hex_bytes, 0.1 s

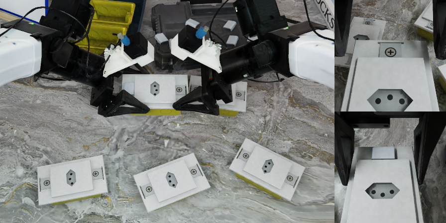R 28 592 434, -85 52 0, 2 2 100, 85. L -42 606 432, 82 57 0, 0 -1 -100, 77. Camera 746, 1 84 54, 100 -1 0

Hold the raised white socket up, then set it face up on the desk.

7F87FF8218057FC809092800800800800800800983
